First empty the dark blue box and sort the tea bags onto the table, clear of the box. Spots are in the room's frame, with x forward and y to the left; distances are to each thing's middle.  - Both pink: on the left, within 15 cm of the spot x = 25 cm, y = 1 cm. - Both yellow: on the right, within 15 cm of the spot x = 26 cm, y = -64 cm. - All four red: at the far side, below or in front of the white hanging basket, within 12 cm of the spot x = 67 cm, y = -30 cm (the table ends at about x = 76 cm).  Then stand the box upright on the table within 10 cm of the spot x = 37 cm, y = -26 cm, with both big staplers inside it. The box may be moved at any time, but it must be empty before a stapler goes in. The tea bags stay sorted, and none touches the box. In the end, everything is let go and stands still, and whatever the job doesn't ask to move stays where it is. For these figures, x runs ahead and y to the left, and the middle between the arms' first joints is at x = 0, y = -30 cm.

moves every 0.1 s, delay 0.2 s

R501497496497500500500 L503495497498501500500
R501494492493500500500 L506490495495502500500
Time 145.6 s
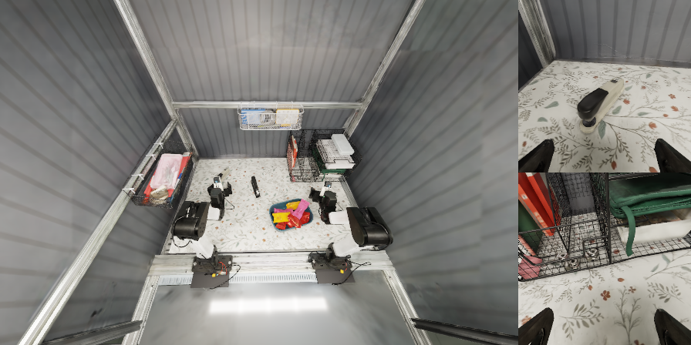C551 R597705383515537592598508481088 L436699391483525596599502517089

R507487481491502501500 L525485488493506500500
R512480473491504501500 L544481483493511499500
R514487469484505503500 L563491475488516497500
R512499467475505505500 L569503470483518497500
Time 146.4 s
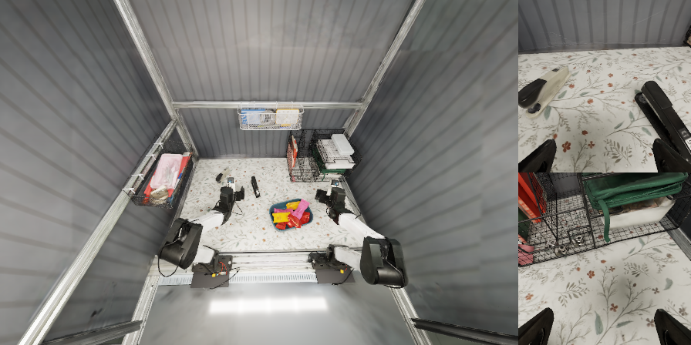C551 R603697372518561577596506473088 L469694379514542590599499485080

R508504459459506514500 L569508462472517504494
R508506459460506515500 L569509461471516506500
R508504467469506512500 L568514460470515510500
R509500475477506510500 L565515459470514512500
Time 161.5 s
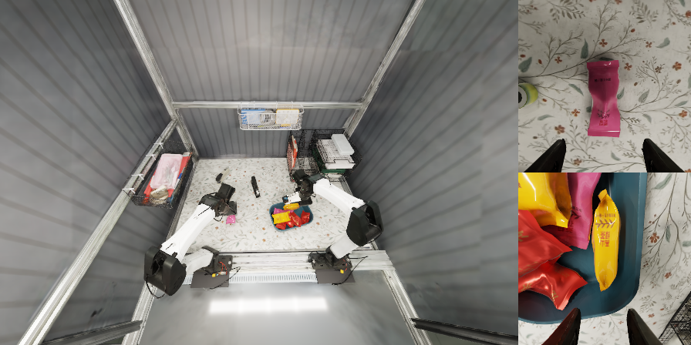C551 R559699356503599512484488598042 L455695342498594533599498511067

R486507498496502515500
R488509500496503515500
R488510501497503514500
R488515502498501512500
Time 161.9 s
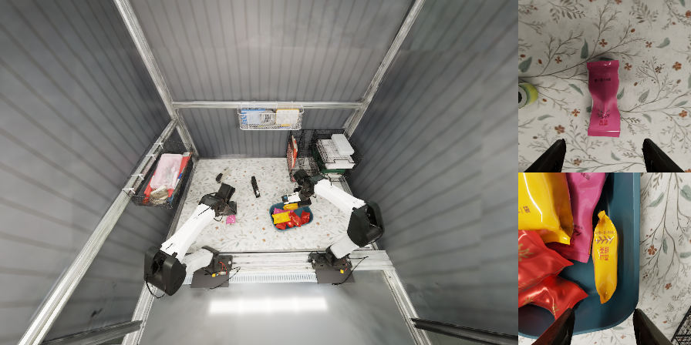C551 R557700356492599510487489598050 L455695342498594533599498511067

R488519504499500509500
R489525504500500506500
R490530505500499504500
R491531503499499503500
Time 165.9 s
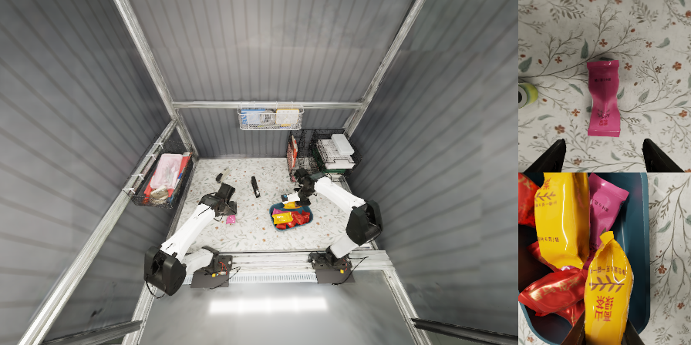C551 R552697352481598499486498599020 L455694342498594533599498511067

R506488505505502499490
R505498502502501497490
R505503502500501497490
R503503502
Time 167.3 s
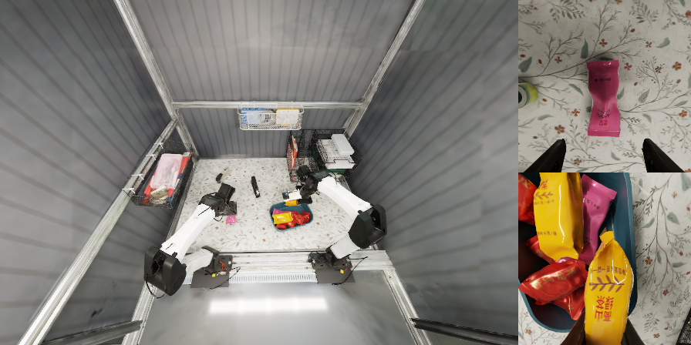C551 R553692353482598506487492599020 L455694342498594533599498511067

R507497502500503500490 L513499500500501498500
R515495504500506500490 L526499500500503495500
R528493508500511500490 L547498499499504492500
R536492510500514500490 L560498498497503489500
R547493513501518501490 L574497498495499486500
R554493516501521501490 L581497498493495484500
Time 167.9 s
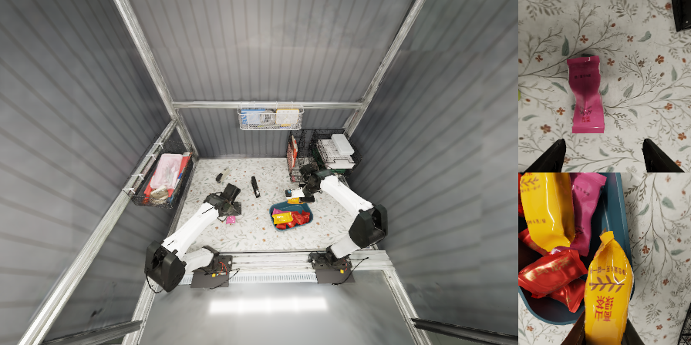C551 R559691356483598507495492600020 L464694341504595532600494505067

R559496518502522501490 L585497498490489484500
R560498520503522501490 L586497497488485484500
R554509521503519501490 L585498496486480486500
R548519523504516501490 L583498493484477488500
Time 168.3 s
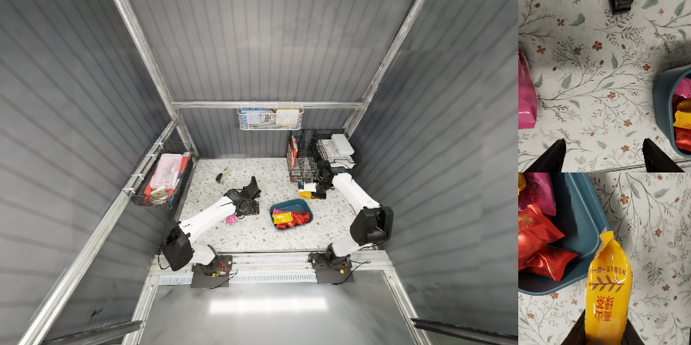C551 R578691362485598511521492597020 L490693340516596524598482505067

R534531520503511501490 L581499492483476491500
R524540515503507501490 L578501490481475493500
R512544509501503501490 L574503489482477497500
R505543506 L570504489482478499500
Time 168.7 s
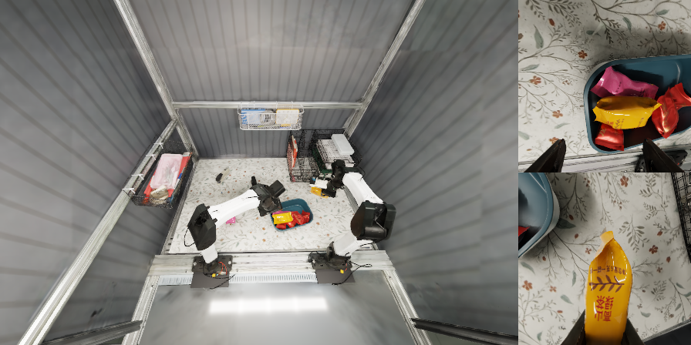C551 R595696368489598517541489591020 L520692340525596515593472524067

R501537505 L558504489485483501500
R499533503502499501490 L546505490488487502500
R498527500501499501490 L529506492491492503500
R497524498499499501490 L521506495494495502500
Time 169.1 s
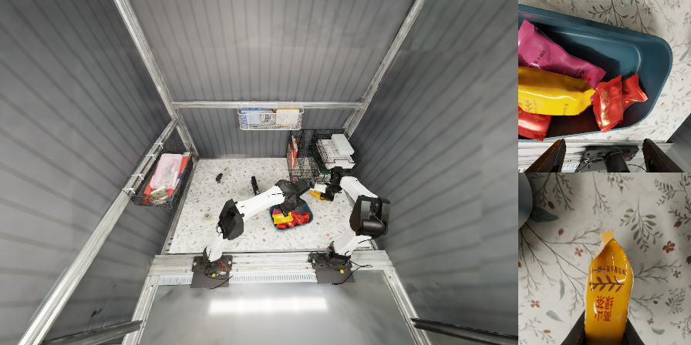C551 R597710369489598516543491590020 L549690339531595507584470544067

R497516497 L507508494495497504500
R497511497 L499509494496498504500
R497507496 L495510493497499505500
R497506495 L495510494497499504500
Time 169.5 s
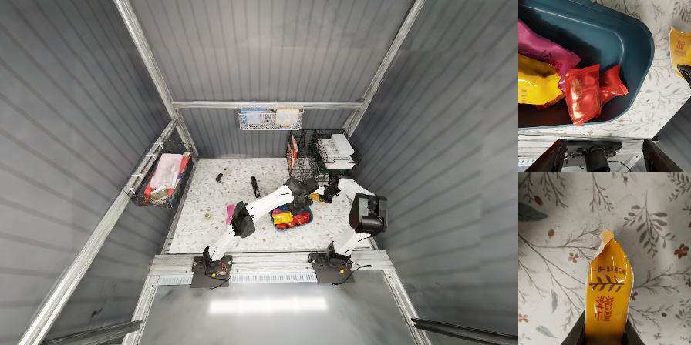C551 R598714370489598516543491590020 L556689340532595505582470548067

R497507494 L496510494498500504500
R496507494 L497510495498500503500
R497505494 L497509495498500503500
R497502497 L498508497498500503500
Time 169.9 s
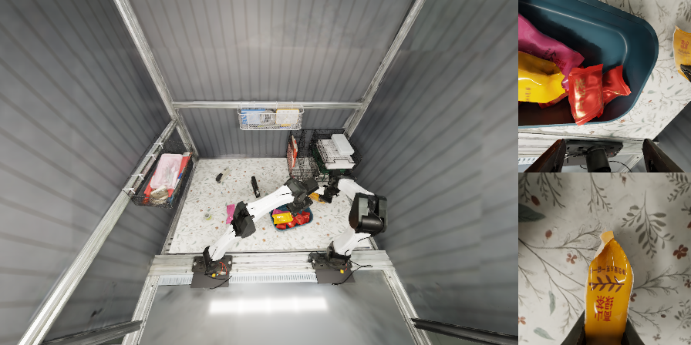C551 R597715369489598516543491590020 L555690339531595505582471549067

L499504499
L500503500
hold
L501497501
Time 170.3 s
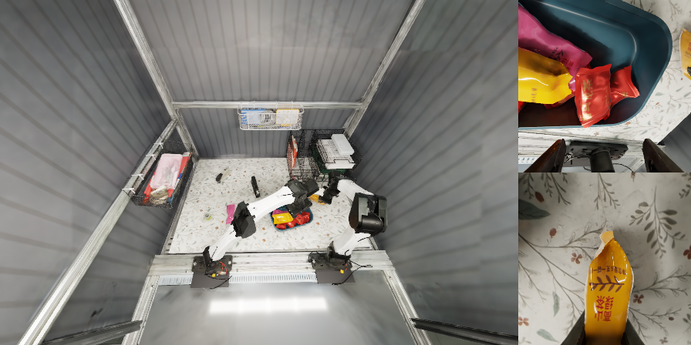C551 R597716368488598515543492590020 L554693338527596503583475549067

L502496501
L501497501
hold
hold
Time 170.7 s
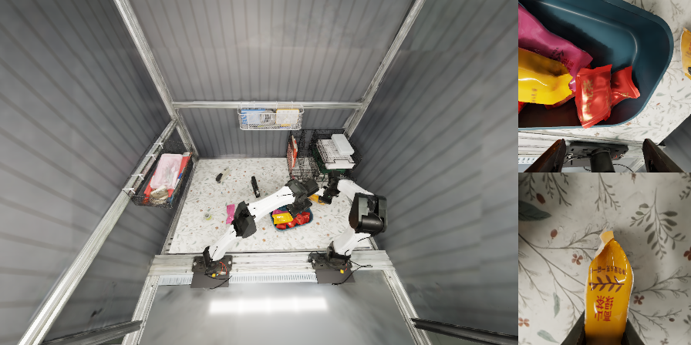C551 R597716368488598515543492590020 L555692338528596503583474549067

hold
hold
R500500500501500500540 L501511497498499503500
R501501500501500500540 L502521494497499505500
R500500499500500500531 L506533493496498506500
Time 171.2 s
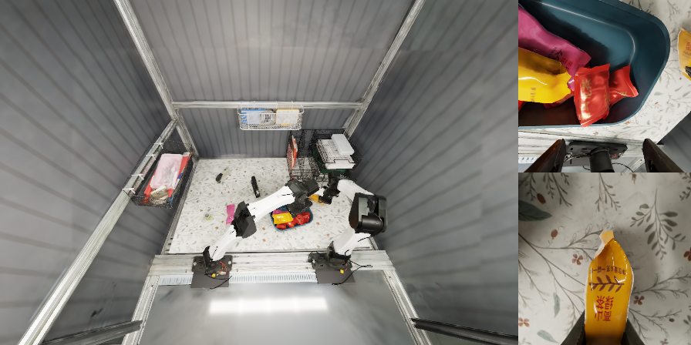C551 R597716368488598515543492590026 L555692338528596503583474549067

R500499498499500500507 L508540493496498507500
R500488494498500501500 L510539496497499505500
R501477489496501501500 L511537500498500503500
R502457489497501501500 L511529502
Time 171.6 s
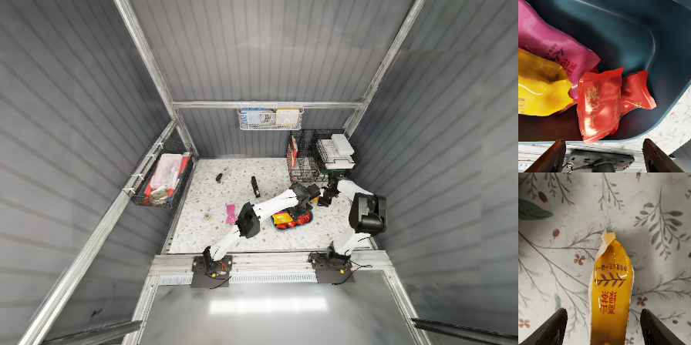C551 R597717367487598513543493590064 L556704336519598498584484551067

R504440494 L511523502
R504437502503500499500 L508520501
R503444504504499499500 L505521499
R502466500 L503515499500500500500
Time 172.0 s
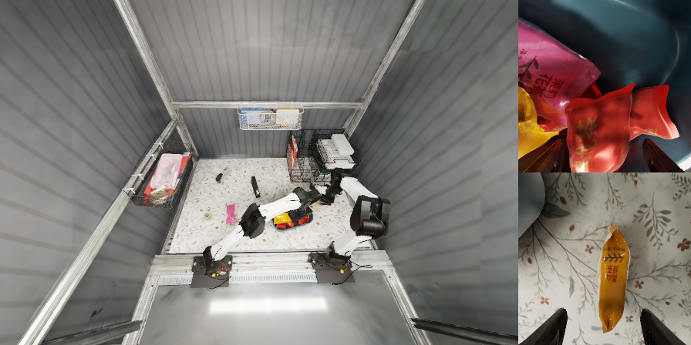C551 R597706367487598513543494590064 L558712336518598498585486551067

R501483496 L503507499
R501492494 L501503499
R501493497 L501503499
R502493499 L500503499
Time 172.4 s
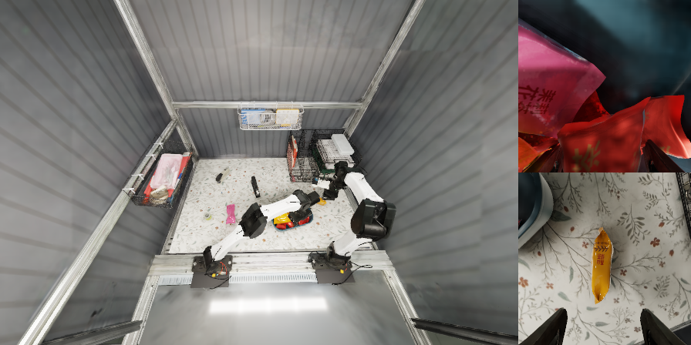C551 R598696368487598515542492590064 L559716336518598497585486551067

R502493500 L500503499
R502492502 L499502499500500500491
R501493502 L500500499500500500491
R500495502 L499500499500500501482
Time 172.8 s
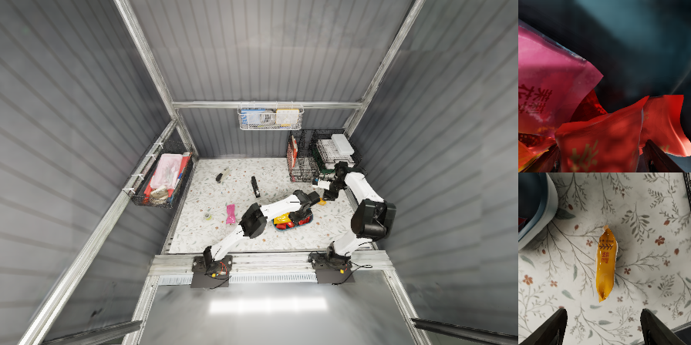C551 R598696367487598513542493590064 L559716336519598498585485551064

R500498500 L496500498499500502482
L494500496499500503482
L492501495498500504482
L491495496498500504491
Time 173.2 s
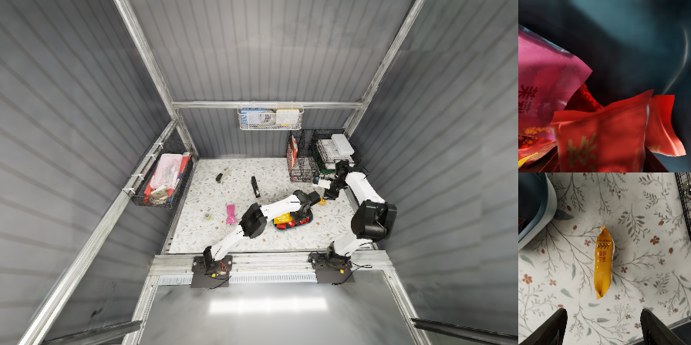C551 R598694367488598515542492590064 L560716336521598498584483551050

L489488496498500504491
L489476497499500502491
L491467499500500499490
L493456501502500496490
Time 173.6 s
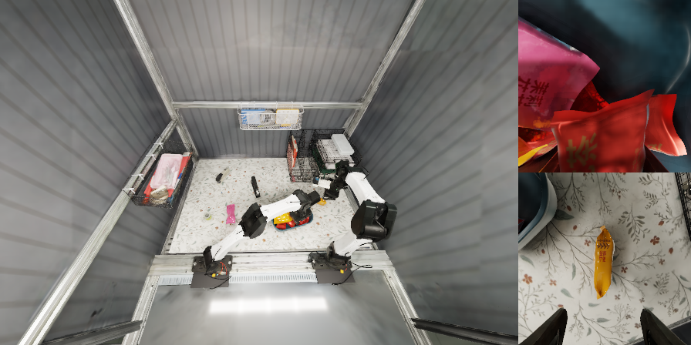C551 R598694367488598515542492590064 L559715336519598497585485551050

L493445503504500493490
L494439504504500491490
L494437505505500490490
L495446505504500492490
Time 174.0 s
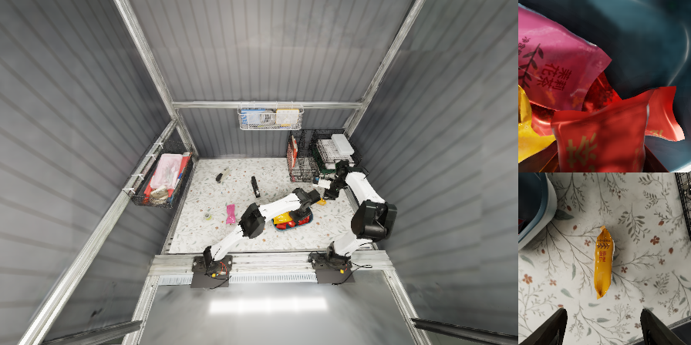C551 R598694367488598515542492590064 L557710335518598497585486551050

L496456505504500493490
L497468504503500495490
L496476503502501496490
L496477503502501496490
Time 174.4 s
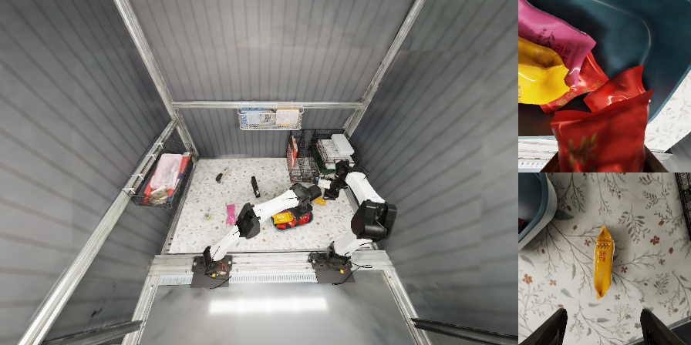C551 R598694367488598515542492590064 L557699335524597500583479551050

L497477503502501496490
L497477503502500496490
L497477504502500496490
L498478504502500496490
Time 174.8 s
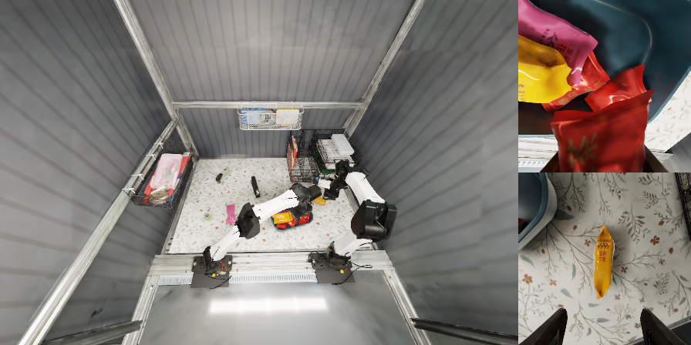C551 R598694367488598515542492590064 L557698335523597500584480551050

L499483503502501497490
L500492501
hold
L500505499
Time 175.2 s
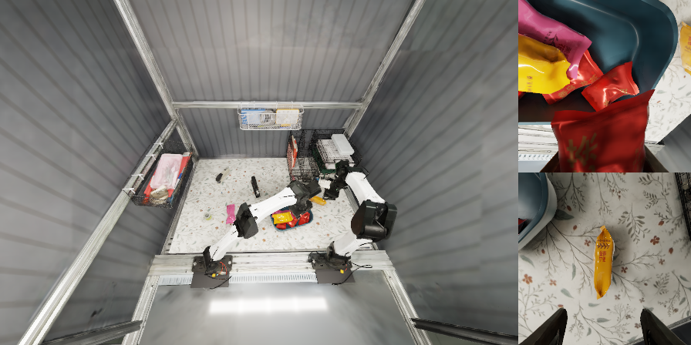C551 R598694367488598515542492590064 L556691336528596502583475550050

L500506499
L501506499
L501506500
L501506500
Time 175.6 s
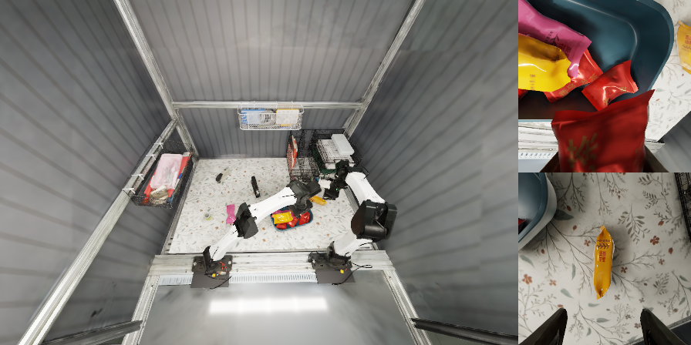C551 R598694367488598515542491590064 L556691336528596502583475550050

L501506500
L501506500
L501505501
L501505501
L498502509501500499490
L496498518503501498490
L489494533507502496490
L484488545510503494490
L477486558515505492490
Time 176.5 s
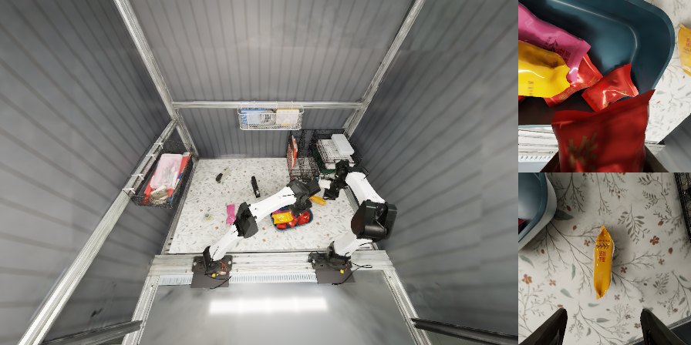C551 R598694367488598515542491590064 L555693338528596502583475549050

L475476568520507489490
R491500495499499500500 L471473577525510489490
R481500490498497500500 L470474583529512489490
R466499481497495499500 L467480584532514493490
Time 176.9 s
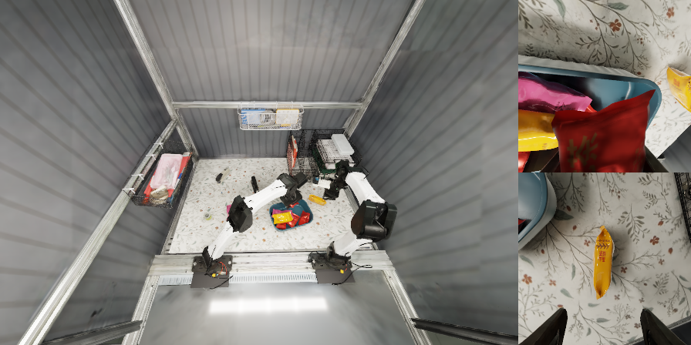C551 R598694367488598515542492590064 L546696355530595508584470545050

R454497475496492499500 L466483584534516496490
R444495469495491497506 L467482584537517500490
R439496465494490496506 L467479584539517502490
R435497462493489495500 L466477584539517505490
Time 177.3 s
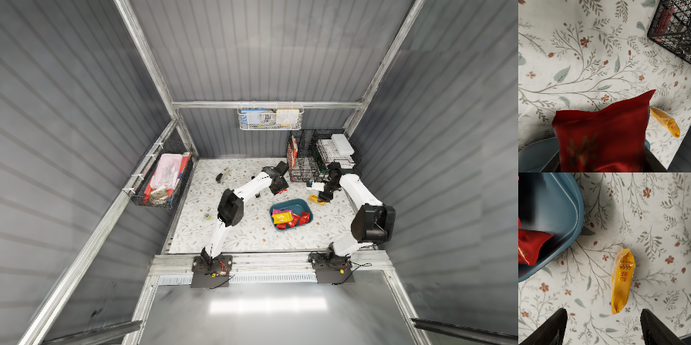C551 R586694362486598512534493594065 L533698380536590525586458528049

R436498461493489494500 L465476585540517507490
R437498462494488493500 L464479586539516511490
R438497464495488493500 L463489585537515514490
R443496471497489494500 L464500581532513517490
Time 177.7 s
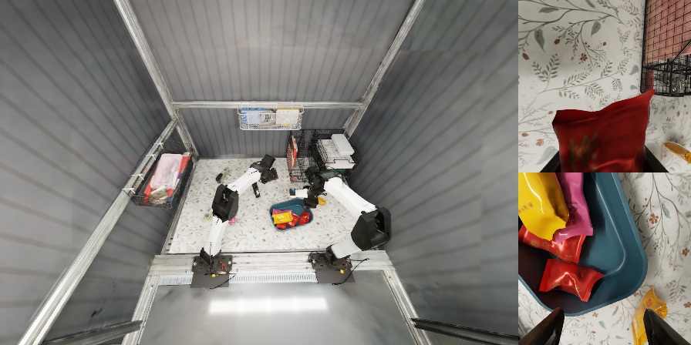C551 R562694351488599504514498599069 L520696404538580546590457501049

R447497477498490494500 L465500580530511518490
R459499483499492495500 L469495576529509516490
R467499487500493496500 L472490572528508515490
R483499494500497497500 L478496564525506513490
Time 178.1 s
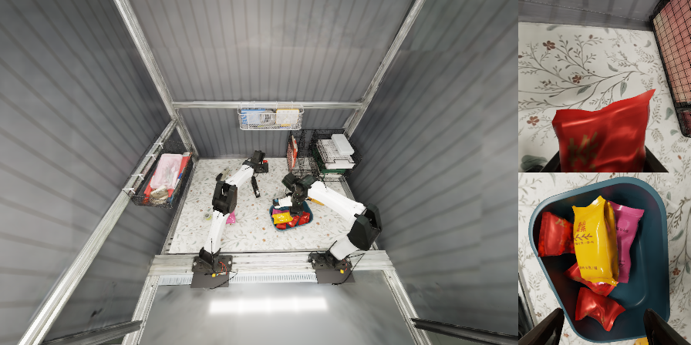C551 R541692341492600500495500600069 L507701427533573560594473481049

R493499499 L483504557523505512490
R500500501500502497500 L490515545519505510490
R501500502500502497500 L495520536516504509490
L499519527513503506490
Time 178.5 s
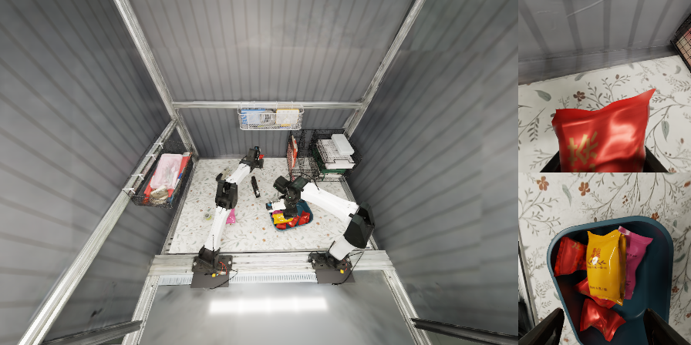C551 R534692338493600499490500599069 L499708447529563572595491470049

L501514522512502504490
L501506518510501501490
L502500517509500500490
L502492515509499499490
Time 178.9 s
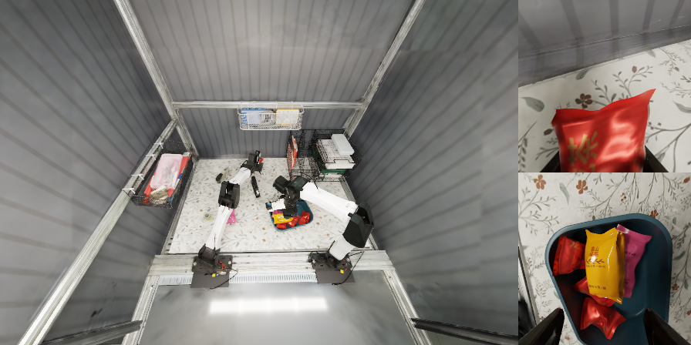C551 R534692338495600499491500600069 L498721450528563573594498466049

L501488512508499499490
L500489510507499499490
L500490509506499499490
L500490509506499499490
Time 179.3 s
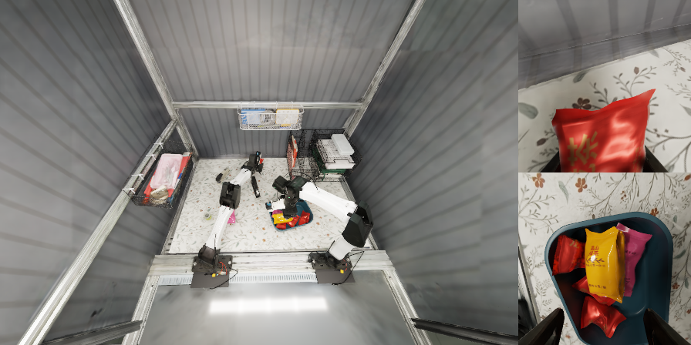C551 R535692338495600499491500600069 L499722452528561574594499466049

L500490509506499499490
L499491508505499499490
L499491506504499499490
L499493504503499499490
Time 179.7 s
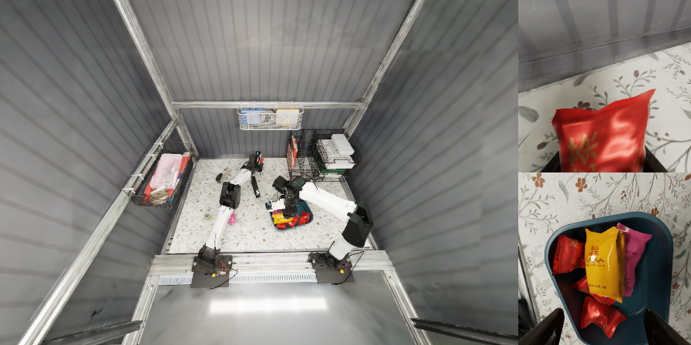C551 R535692338495600499491500600069 L499721453528559576594499466049

L499496502
hold
hold
L499501499
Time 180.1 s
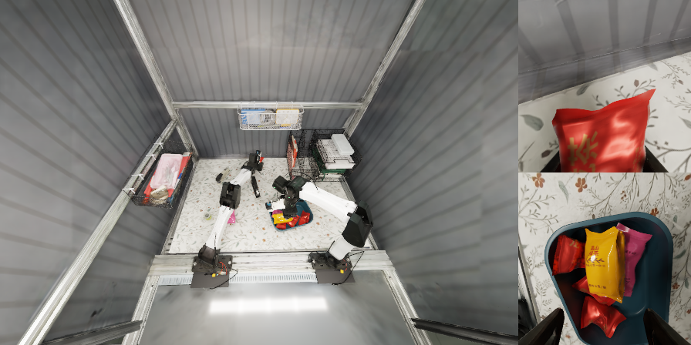C551 R535692338495600499491500600069 L499719454528556578594500466049

L499501499
hold
L500501498
L500501498
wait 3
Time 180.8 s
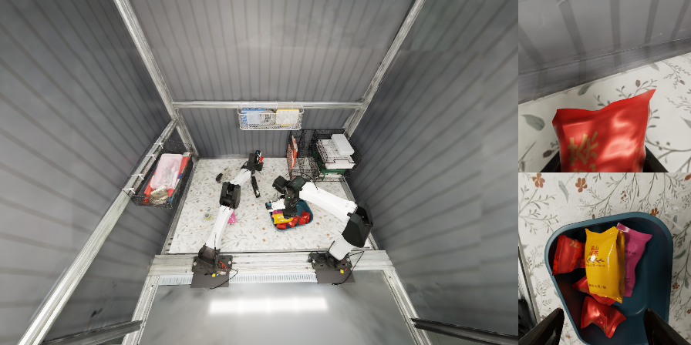C551 R535692338495600499491500600069 L499720454528557578594500466049

L500497500
L501497500
L501496500
L501496500
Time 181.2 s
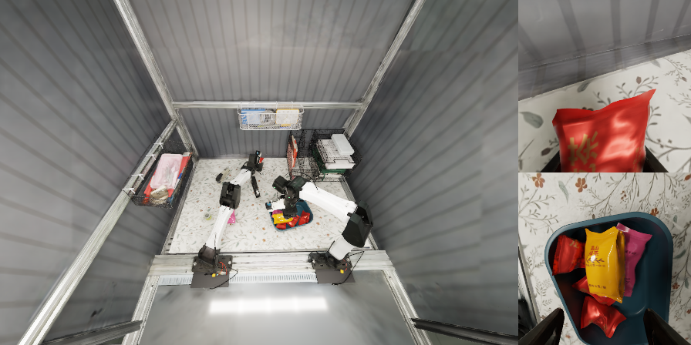C551 R535692338495600499491500600069 L499720454528557577594500466049

R497510503501499502507 L500497500500500500522
R495521507502499503507 L501498500500500500522
R496533506 L501498500500500500515
R498540504 L501498500
R499540503500499501500 L500498500
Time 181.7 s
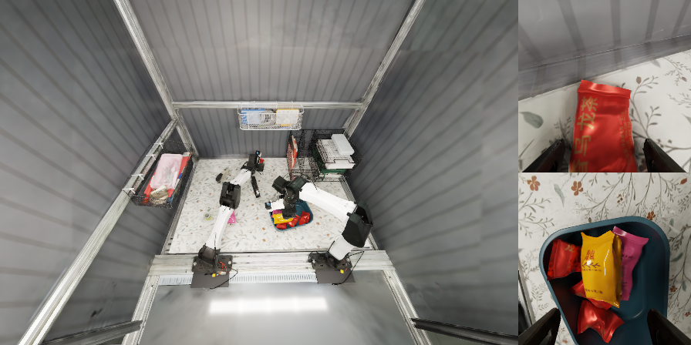C551 R534695339494600501491499600076 L499720454528557577594500466069

R498537503500499501500 L500498501
R498532502 L500498501
R499529500500498501500 L500497501
R500525499 L500498501
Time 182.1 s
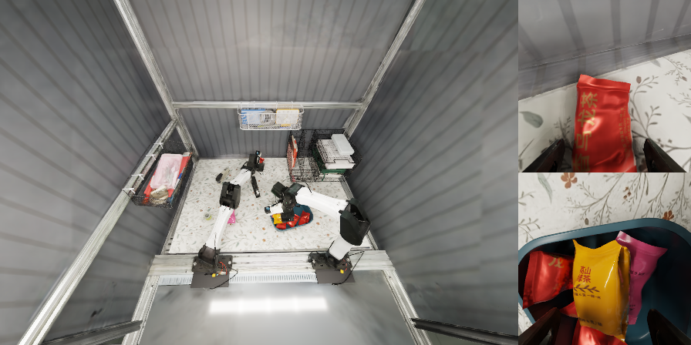C551 R533708339495600500491500600076 L499720454528557577594500466069

R502522497499499500500
R503516497
R504512496498499499500
R503508496498499499491
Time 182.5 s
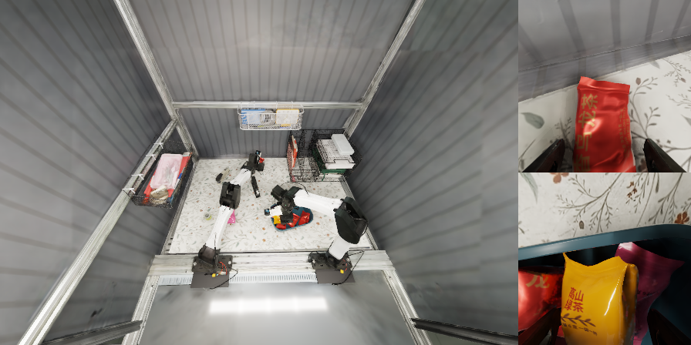C551 R533713339495600500490500600076 L499720454528557577594500466069

R504507496498499499491
R504506496498499499482
R504505496498499499482
R504505496498499499482
